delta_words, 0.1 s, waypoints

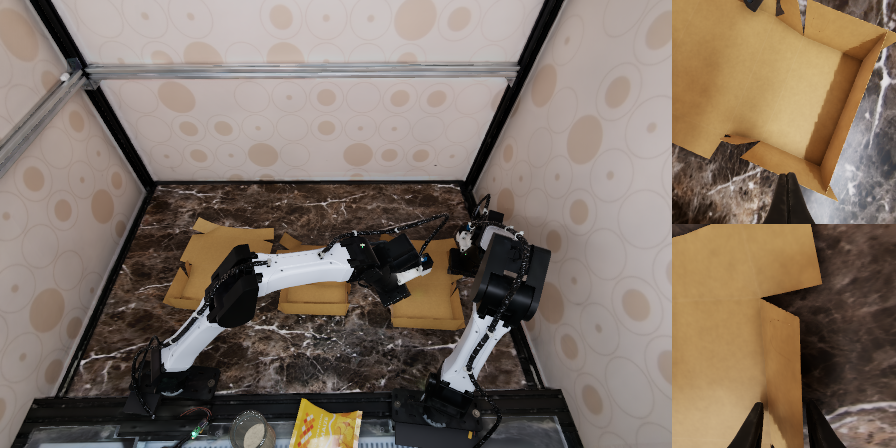R 366 871 521, -9 97 22, 99 12 -11, 33. L 167 783 407, 45 88 16, 34 0 -94, 0. Camera 887, 1 78 62, 100 -1 0

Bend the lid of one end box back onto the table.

R right 4 up 4 away 23 tipaway 12 ccw 1 close 23 L right 35 down 32 away 9 tipnear 1 tipleft 3
